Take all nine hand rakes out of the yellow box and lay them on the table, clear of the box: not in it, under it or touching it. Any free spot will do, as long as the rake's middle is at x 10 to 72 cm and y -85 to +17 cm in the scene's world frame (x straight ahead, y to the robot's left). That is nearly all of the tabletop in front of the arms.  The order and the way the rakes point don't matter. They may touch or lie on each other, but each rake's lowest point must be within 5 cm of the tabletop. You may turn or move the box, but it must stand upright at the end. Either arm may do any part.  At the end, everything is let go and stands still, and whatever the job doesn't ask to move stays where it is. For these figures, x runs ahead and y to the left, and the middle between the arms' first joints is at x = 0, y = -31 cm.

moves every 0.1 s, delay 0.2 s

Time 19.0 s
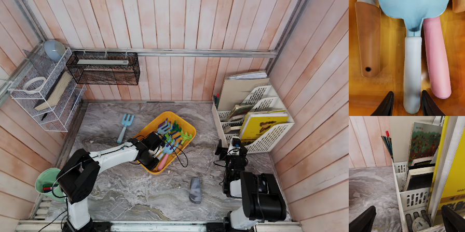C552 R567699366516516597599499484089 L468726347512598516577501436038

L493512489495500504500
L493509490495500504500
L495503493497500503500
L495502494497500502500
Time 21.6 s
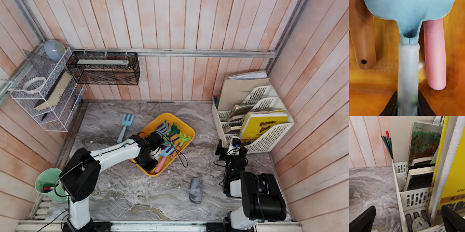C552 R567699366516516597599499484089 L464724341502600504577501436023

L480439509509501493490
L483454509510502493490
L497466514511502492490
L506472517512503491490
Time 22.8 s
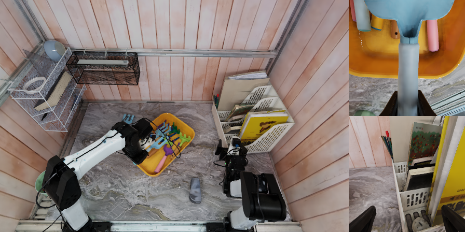C552 R567699366516516597599499484089 L456699341503600505577501437023

L503500505
L501502501
L500502500
L499502499
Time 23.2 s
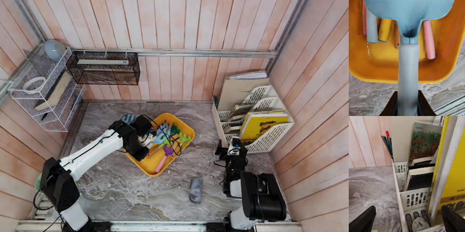C552 R567699366516516597599499484089 L458697344508599511577501436023

L499502499
L499502499
L499502499
L499502499
L500502499
L500502500
L500502499
L491501496499497500490
L482501493499494500490
L459499484499487500490
L440494477500480500490
L424489471502474499490
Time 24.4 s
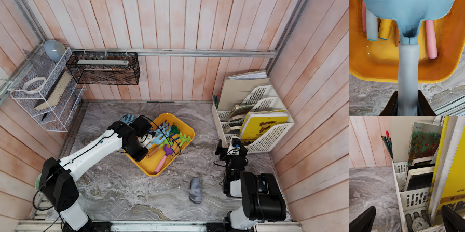C552 R567699366516516597599499484089 L457698344507599510578501437023

L419487469503471499490
L416494466501470500490
L417500465499471501490
L441529472497480502490
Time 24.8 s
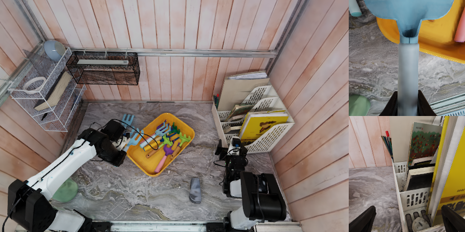C552 R567699366516516597599499484089 L430695336505599513593500463023

L466554479496490502490
L489572489495499501490
L497574500498501500490
L500561510
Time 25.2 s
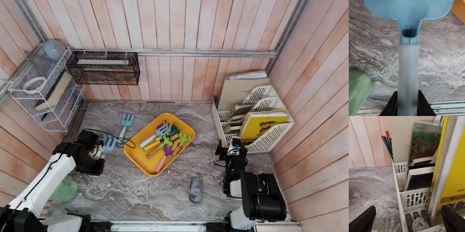C552 R567699366516516597599499484089 L410705326500600509599501488023

L501550514504502499490
L501534514506502499490
L501525512505502499490
L500515508504502499490
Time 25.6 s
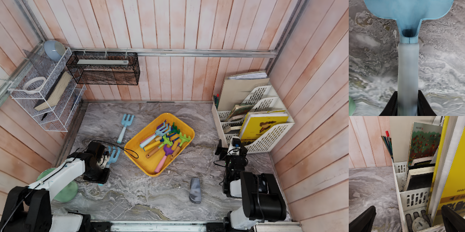C552 R567699366516516597599499484089 L410725325499600505599502488023

L500510504
L500507500
L500507497
L500505495499501500504
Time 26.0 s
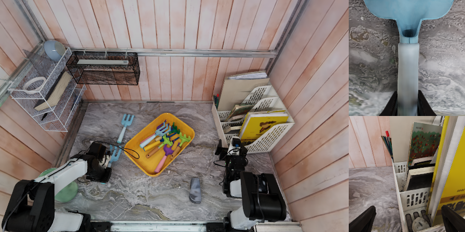C552 R567699366516516597599499484089 L410729329500600509599502488023

L500504494
L500504493498501500522
L500504493498501500522
L500504493498501500514
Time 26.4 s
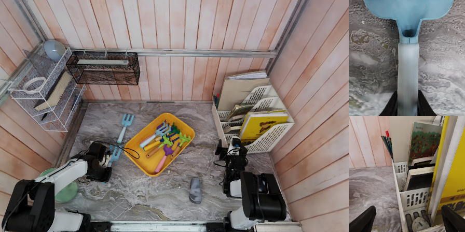C552 R567699366516516597599499484089 L410729329500599511599502488024

L500504493
L500504493
L500503494
L500502496
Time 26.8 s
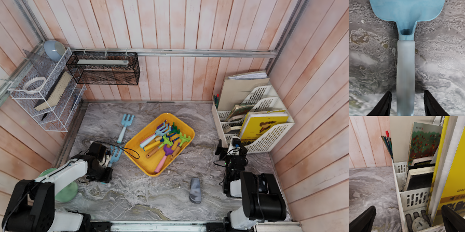C552 R567699366516516597599499484089 L410729329500599510599502488044

L500501498
hold
hold
hold
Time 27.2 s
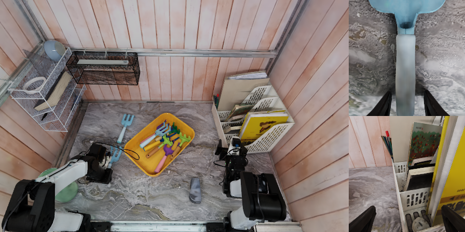C552 R567699366516516597599499484089 L410730328500600509599502487044

L500491499
L500482499
L501457502500501500500
L503434507
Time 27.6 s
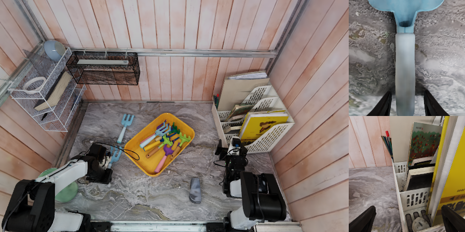C552 R567699366516516597599499484089 L410730327499600508599502487044

L517426523502508499500
L529431530499514499500
L545460540496522500500
L552486548494526500500
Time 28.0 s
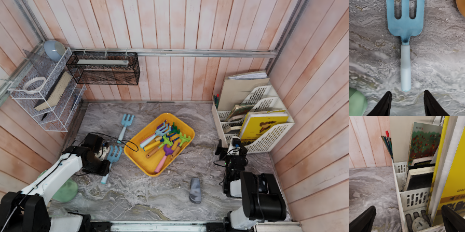C552 R567699366516516597599499484089 L413710334501599514599502483044

L556503554495529501500
L557505560498530500500
L556501563501530499500
L554499562502529498500
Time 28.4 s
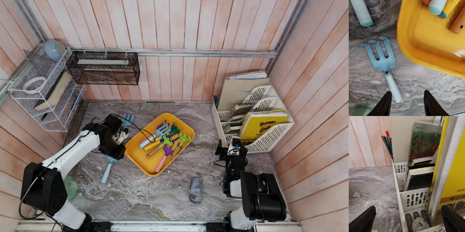C552 R567699366516516597599499484089 L430705351504599509590501457044

L544500548501525498500
L535502535499521499500
L522502518498515500500
L515501511498510500500
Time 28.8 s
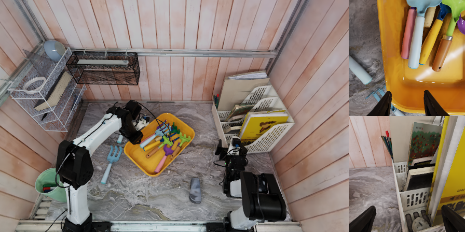C552 R567699366516516597599499484089 L447705371508599512576502435044

L508501502497506500500
L506501500498504500500
L505502499
L504503500
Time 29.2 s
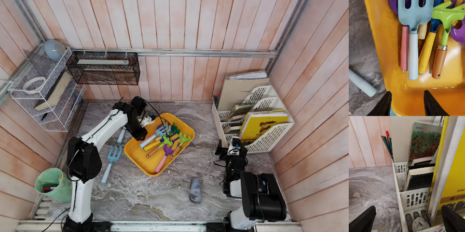C552 R567699366516516597599499484089 L452705376509599510568501426044

L504503501
L504502501
L504502501
L503501501
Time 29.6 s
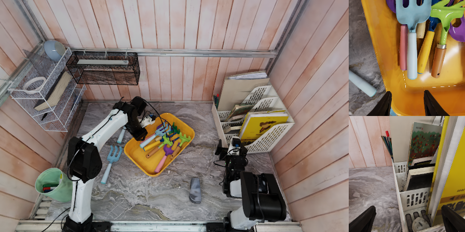C552 R567699366516516597599499484089 L452706376509599509567501426044

L502500500
hold
hold
hold
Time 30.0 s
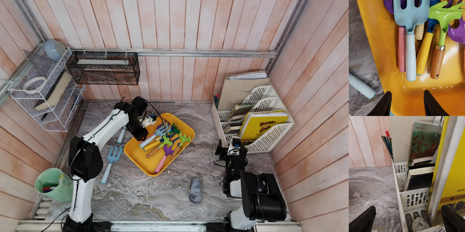C552 R567699366516516597599499484089 L453706376509599509566500425044

L502502501502499498500
L503504502503499496500
L507509504507498492500
L510510505511498489500
L512505509516497486500
L515497516520497484500
L516496521520496485500
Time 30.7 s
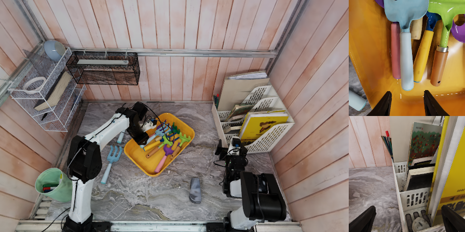C552 R567699366516516597599499484089 L454715373513599508566497425044

L515500522518497486500
L512507520514497490500
L508510516510497492500
L506506514509497494500
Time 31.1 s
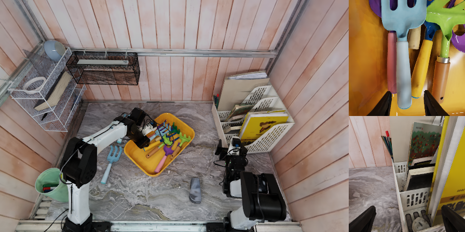C552 R567699366516516597599499484089 L457720375523595518567498426044

L504507511507498496500
L501507507504498497492
L500506504503498498492
L499506502501498499495
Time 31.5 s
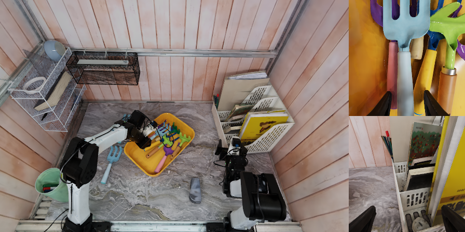C552 R567699366516516597599499484089 L459723377528593525567500426043

L498506500
L498506499
L498506499
L498506499
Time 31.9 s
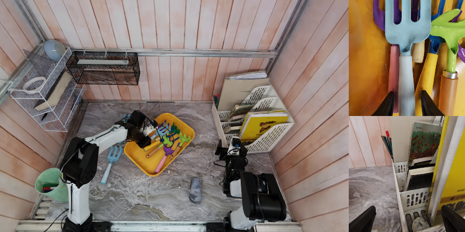C552 R567699366516516597599499484089 L459723378529592526567500426036

L497506499
L497506498
L497506496
L497505495
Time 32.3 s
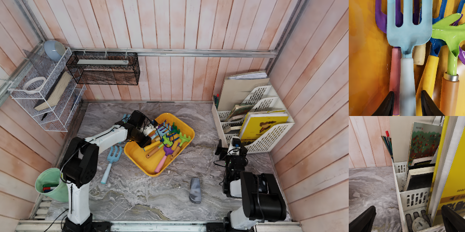C552 R567699366516516597599499484089 L460723379529591528568501426036

L497505494
L497505494
L497505494
L497505494
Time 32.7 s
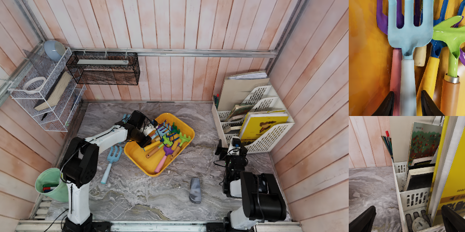C552 R567699366516516597599499484089 L460723380530591529568501427036

L497505494498500501464
L497505494498500501464
L500500500500500500479
L500500500500500500479
L500500500500500500479
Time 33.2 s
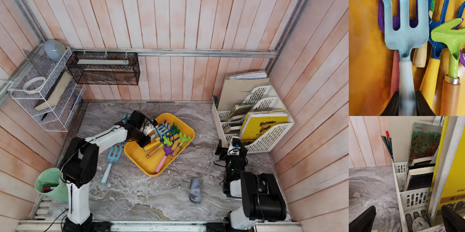C552 R567699366516516597599499484089 L460723380530591529568501427022

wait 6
L499493498
L498486497499500501490
L496469495
L495452493498500502490
L491433495
L489417499
L480419505505500499490
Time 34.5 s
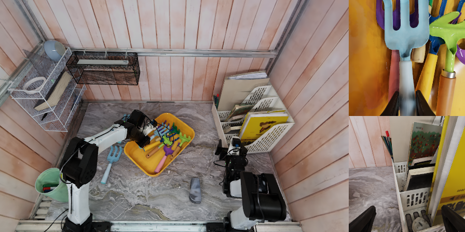C552 R567699366516516597599499484089 L459721377528593524568498427022

L469429508507501498490
L468450506506501498490
L474464504505502499490
L490469504506504498490
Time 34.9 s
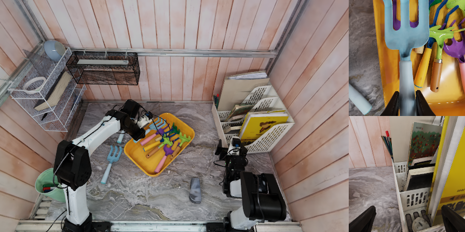C552 R567699366516516597599499484089 L453705378527593523570498429022

L501468505507504498490
L505467507508504497490
L505467508509503497490
L505469508509503497490
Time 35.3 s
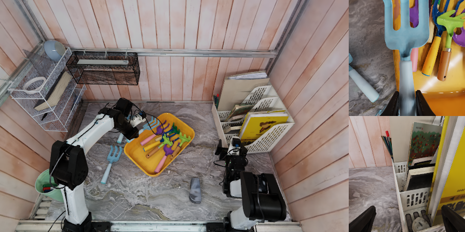C552 R567699366516516597599499484089 L446705378525595521571497429022

L505470509509503497490
L505471508509502497490
L504476506507502497490
L502486503504501498490
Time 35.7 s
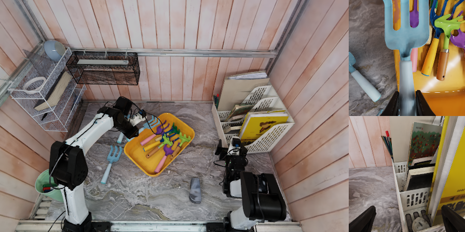C552 R567699366516516597599499484089 L447703378526594522570497428022

L501497502
L500505501
L500506500
L500506500
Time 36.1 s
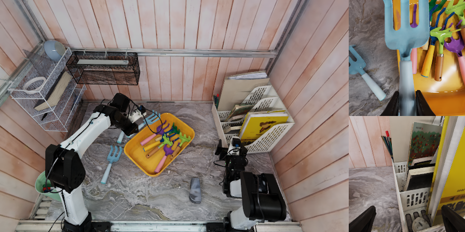C552 R567699366516516597599499484089 L448695380529591528568500427022

L500506500
L500506500
L499506500
L500506500
L499506500
L499506499
L499506499
L491505501499496501490
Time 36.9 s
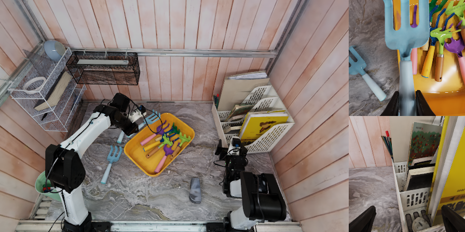C552 R567699366516516597599499484089 L448695380530591528568500427022

L483504503499492501490
L463501508501481500490
L443497514503471500490
L423491519505461500490
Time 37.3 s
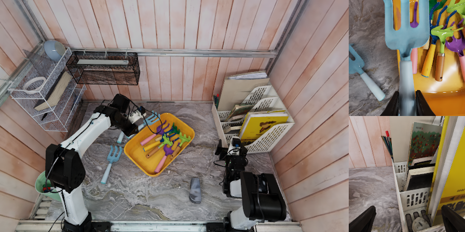C552 R567699366516516597599499484089 L446697380529592527570499429022

L414480522509455500490
L414480524511454500490
L416487523511454501490
L433512519508462501490
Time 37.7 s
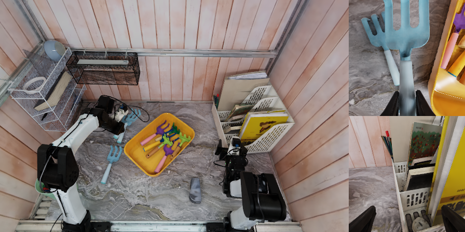C552 R567699366516516597599499484089 L423701385517592534591499459022

L447532515506469501490
L469549510504481501490
L484557510502489501490
L492550510503494502490
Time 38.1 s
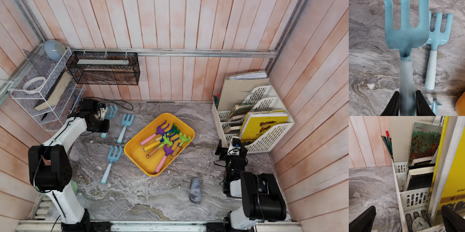C552 R567699366516516597599499484089 L403707389503591542600500495022

L494538512504496502490
L494520513506497502490
L494511514506497502490
L495507509504497502490
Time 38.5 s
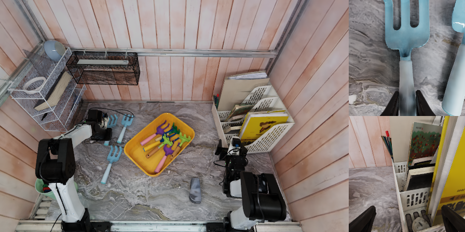C552 R567699366516516597599499484089 L401726388501592540600499500022

L496505505502497502490
L496505501501497502490
L496506500500498502490
L496505499500498502504
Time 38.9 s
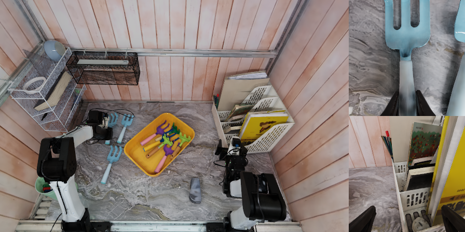C552 R567699366516516597599499484089 L401727391501590544600499500022

L496504499499498502500
L496504498499498502522
L496504498499498502522
L496504498499498502514
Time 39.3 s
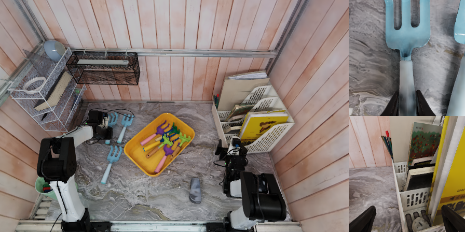C552 R567699366516516597599499484089 L401727392501590545600498500022

L496504498499498502500
L496504498499498502500
L496504498499498502500
L497503498
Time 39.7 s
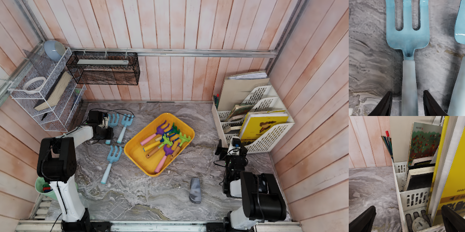C552 R567699366516516597599499484089 L401727392501589545600499501042

L498501499
hold
hold
hold
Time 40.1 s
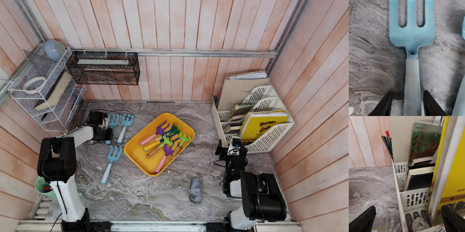C552 R567699366516516597599499484089 L400728391499590544600500502042

hold
L501490501
L501481501
L503457500
L505432501501502500500
L526419492502510500500
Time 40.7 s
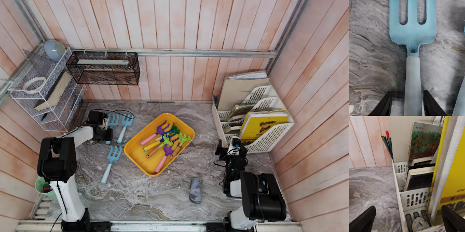C552 R567699366516516597599499484089 L400729390498590543600501502042

L546415480503518500500
L568442463500527500500
L579468454498533501500
L582490450496536500500
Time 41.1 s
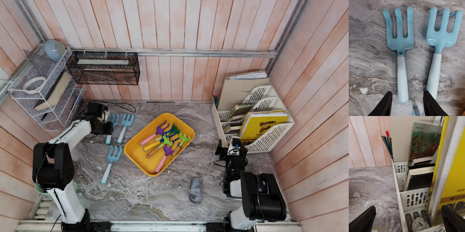C552 R567699366516516597599499484089 L408709389502590544600501494042

L581500448495536501500
L578497453497535500500
L576491457499535499500
L565487463501530498500
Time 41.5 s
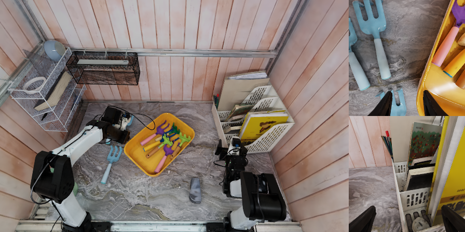C552 R567699366516516597599499484089 L435707374515592536591502459042

L555487467501526498500
L538488475501519498500
L526488481501514498500
L514488489501509498500
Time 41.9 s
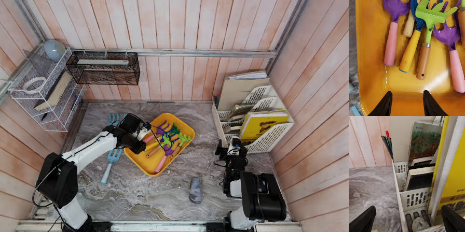C552 R567699366516516597599499484089 L456708362524593529575501434042

L507488494501505498500
L503488496501504498500
L503488496501503498500
L503488496501503497500
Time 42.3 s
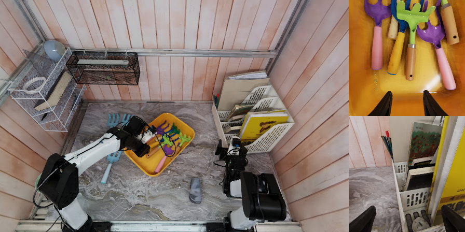C552 R567699366516516597599499484089 L460708359526593527570501429042

L503488497501503497500
L503487497501503497500
L502489498501502498500
L502492500
L501495502
L501497502
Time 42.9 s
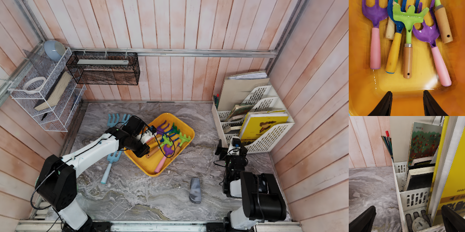C552 R567699366516516597599499484089 L461706358528592526568500427042

L501499502
hold
hold
L503507503
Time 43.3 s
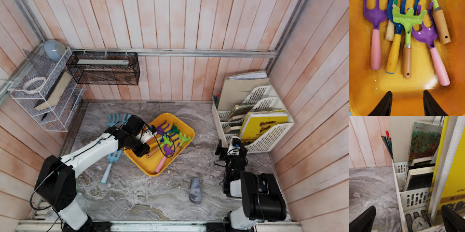C552 R567699366516516597599499484089 L461705358529592526568500426042

L505515505501501500500
L510530508501502500500
L514547510500503501500
L512558506498503502500
L508560503497502502500
L504549502
